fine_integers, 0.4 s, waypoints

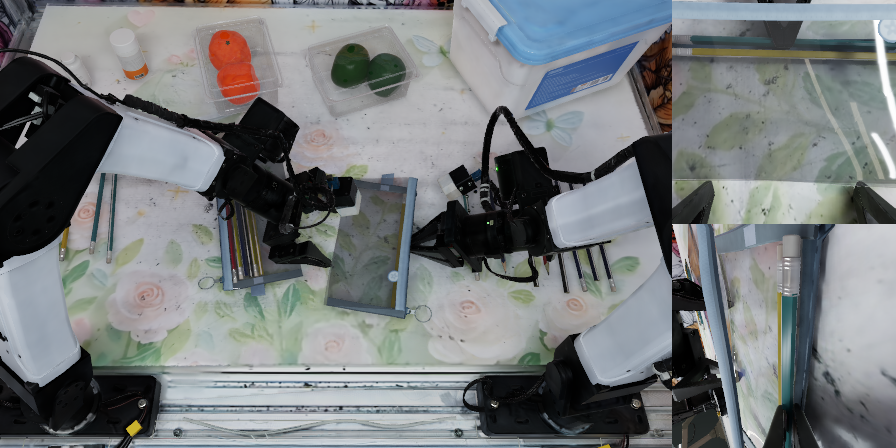R 228 -134 15, 15 81 -57, -9 -57 -82, 6. L 245 -9 14, -11 -68 -72, -99 16 0, 90. Camera -119 -8 704, 48 -2 -88, 0 -100 2
22762,-13363,1526,-21744,1773,-1107,569,24495,-875,1371,16111,-18854,6463,8952

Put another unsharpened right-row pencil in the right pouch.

23091,-12330,1382,-21755,1864,-935,0,24496,-866,1363,16091,-18879,6471,9013
